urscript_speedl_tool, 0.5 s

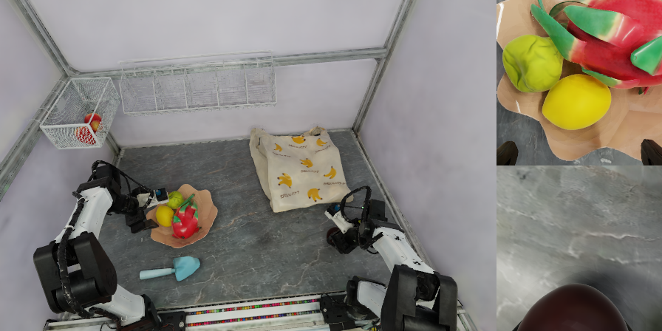R 278 845 356, -33 88 35, 82 9 57, 52. L -350 754 415, 31 91 28, 32 18 -93, 95. Camera 873, -2 78 63, 100 3 0

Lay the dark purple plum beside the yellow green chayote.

speedl(in_tool([-0.002, 0.000, 0.001, 0.00, 0.00, 0.00]), a=5) # right
rq_move(84) # right
speedl(in_tool([0.000, -0.002, 0.025, 0.01, -0.02, -0.03]), a=5) # left
rq_move(5) # left
